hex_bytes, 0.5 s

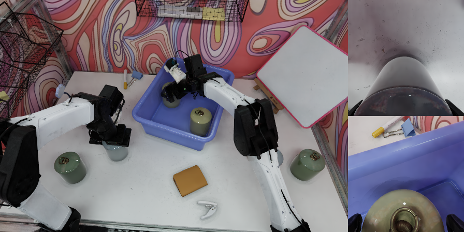R -6 648 689, -56 64 53, 69 0 73, 93. L -207 669 431, 2 99 16, 99 0 -11, 80. Camera 736, 0 77 64, 100 0 0

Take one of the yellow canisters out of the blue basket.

7FB8018077F27F78014B18007F98008008008004B8
